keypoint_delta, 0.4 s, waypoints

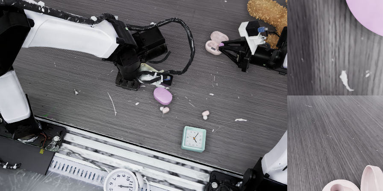R 254 661 456, -84 26 48, 50 5 86, 19. L -29 684 351, 6 99 16, -27 17 -95, 21. Camera 703, 0 92 40, 100 0 0

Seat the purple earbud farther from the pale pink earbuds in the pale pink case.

R498511503506508507503506499 L500500500502499507498501493
